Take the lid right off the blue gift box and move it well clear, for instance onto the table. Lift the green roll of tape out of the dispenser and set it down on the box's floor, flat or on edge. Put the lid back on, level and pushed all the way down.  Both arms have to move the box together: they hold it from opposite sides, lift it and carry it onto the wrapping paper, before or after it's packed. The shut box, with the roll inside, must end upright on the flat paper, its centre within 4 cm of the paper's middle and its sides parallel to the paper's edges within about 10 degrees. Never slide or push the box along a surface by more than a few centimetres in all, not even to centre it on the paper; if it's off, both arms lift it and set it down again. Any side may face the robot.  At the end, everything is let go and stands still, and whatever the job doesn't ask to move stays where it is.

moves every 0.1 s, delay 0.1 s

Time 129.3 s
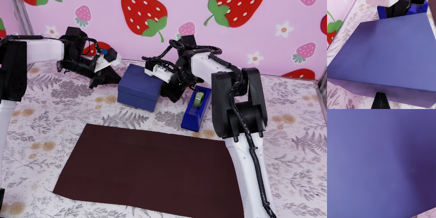C545 R500666435452581535544488589000 L467658440585552507496521402000

R502465475506501502500 L504499473
R502466477508501502500 L504499477
R501467477509501502500 L504500476
R501469478507501502500 L503503478
R502467477508501502500 L504501476
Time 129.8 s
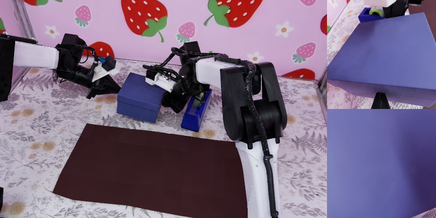C545 R502664419452582532543490590000 L469656424586551505494519402000

R502466476509501502500 L505499475503498500500
R501470479508501502500 L504503478
R503469477508501502500 L505502477
R504470477509502502500 L507501477
R503474480508501502500 L506504480
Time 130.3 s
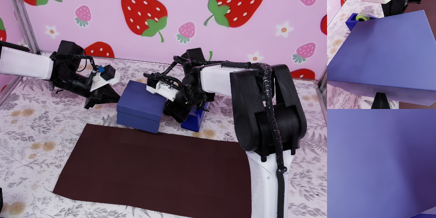C545 R504661406452582532543490590000 L471654410586552506495520402000

R505474478508501502500 L509503479
R508474477509501503500 L512502479502498499500
R506477481507501503500 L510504482
R509477479507501502500 L513502481
R511477479508501503500 L515501482502497498500
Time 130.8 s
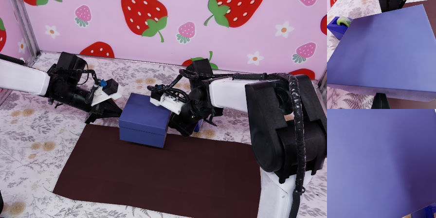C545 R507660395453582533543489590000 L473655399585553505494519402000

R515481467506500503500 L520502472502498498500
R516480465507500503500 L522500470502498498500
R516480470508500503500 L522500475503497498500
R513484472508499504500 L520500482504495497500
R508485483507498504500 L515499495505495497500
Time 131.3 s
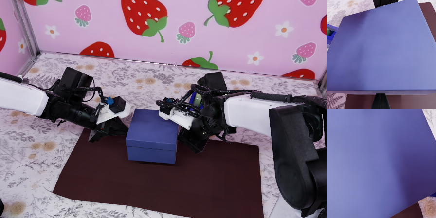C545 R514659380454582534545488589000 L480656381584554501491516402000

R505489488506498504500 L514501503506494497500
R504492490506498504500 L513500508507494496500
R505496487505498504500 L514501507507495496500
R503494490505498504500 L512498510507495495500
R502493494505498505500 L511496515508495495500
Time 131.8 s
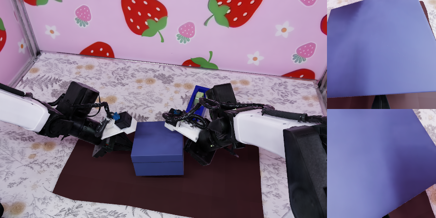C545 R517660373455582536545486588000 L483660373583555500491514401000

R501493496504498505500 L510496516508495495500
R501495494504498505500 L510497516508495495500
R501496493503497505500 L510499515507495495500
R500495493503497505500 L509499517507495495500
R500494494503497505500 L509499517507495496500
